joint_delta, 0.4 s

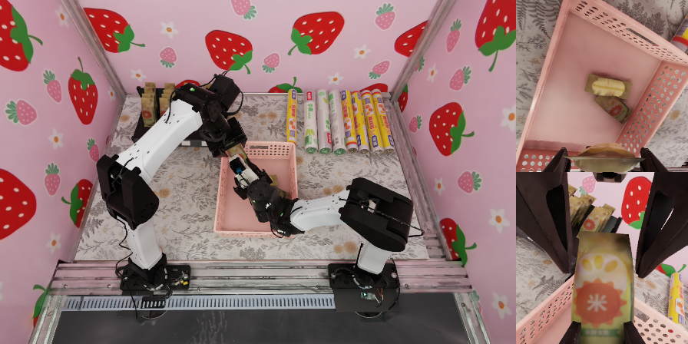R joints 66 99 43 45 43 -12, 291 45 169, 92 36 -15, 39 -86 33, 32. L joints -32 107 109 -76 9 -56, 325 73 205, 13 -27 -95, 37 -88 30, 55. Camera -167 -3 889, 51 1 -86, -1 -100 -1

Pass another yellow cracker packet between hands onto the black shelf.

R500500500500500500498 L498502490515496499491
